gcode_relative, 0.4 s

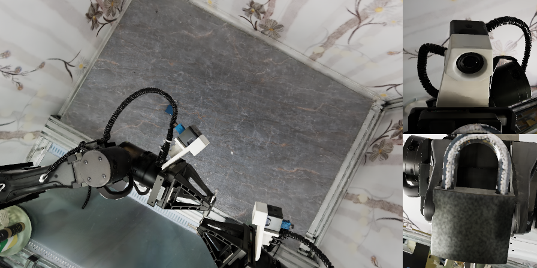R 106 -53 498, 12 99 0, 37 -5 -93, 15. L 152 -28 511, 5 -98 18, -31 16 94, 31. Camera 234 31 920, 5 2 -100, 48 -87 1

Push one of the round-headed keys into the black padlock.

T1 G91 G1 X2.4 Y-0.2 Z1.0 A0.0 B0.1 C0.1 S0.0
T2 G91 G1 X2.6 Y0.3 Z0.8 A-0.1 B0.0 C0.2 S18.9
